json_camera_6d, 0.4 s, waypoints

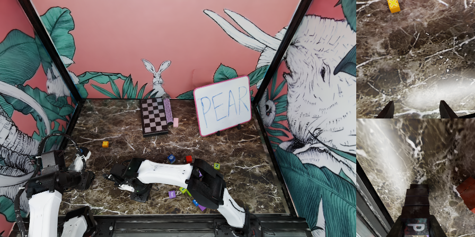R -145 328 819, -1 63 78, 23 -75 62, 28. L -376 237 777, 7 19 98, 98 18 -11, 54. Camera 910, 2 -63 -78
{"right": {"position": [-0.145, 0.328, 0.819], "rotation": [-0.974, -0.181, 0.135, 0.226, -0.754, 0.617], "gripper": 0.028}, "left": {"position": [-0.376, 0.237, 0.777], "rotation": [0.192, -0.966, 0.171, 0.979, 0.176, -0.107], "gripper": 0.054}}

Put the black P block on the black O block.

{"right": {"position": [-0.146, 0.329, 0.819], "rotation": [-0.977, -0.174, 0.126, 0.215, -0.756, 0.619], "gripper": 0.021}, "left": {"position": [-0.376, 0.236, 0.777], "rotation": [0.194, -0.966, 0.170, 0.978, 0.177, -0.107], "gripper": 0.054}}
